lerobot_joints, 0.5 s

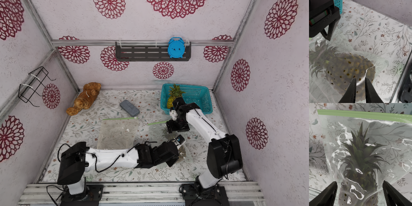R joints 17 91 73 -63 -11 7, 291 -183 126, 10 20 -97, 22 -96 -17, 75. L joints -76 106 77 -15 -16 -16, 161 -177 148, 44 -62 -65, -82 -58 0, 15. Camera -133 -62 883, 64 -1 -76, -1 -100 0
{"right_j1.pos": 17.3, "right_j2.pos": 91.5, "right_j3.pos": 72.5, "right_j4.pos": -63.4, "right_j5.pos": -10.7, "right_j6.pos": 6.6, "right_grip.pos": 82, "left_j1.pos": -76.0, "left_j2.pos": 105.8, "left_j3.pos": 76.8, "left_j4.pos": -14.5, "left_j5.pos": -16.2, "left_j6.pos": -15.8, "left_grip.pos": 17}

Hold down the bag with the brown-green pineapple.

{"right_j1.pos": 17.9, "right_j2.pos": 95.7, "right_j3.pos": 72.8, "right_j4.pos": -62.1, "right_j5.pos": -10.5, "right_j6.pos": 6.9, "right_grip.pos": 80, "left_j1.pos": -75.8, "left_j2.pos": 107.7, "left_j3.pos": 75.4, "left_j4.pos": -12.6, "left_j5.pos": -15.8, "left_j6.pos": -15.6, "left_grip.pos": 17}
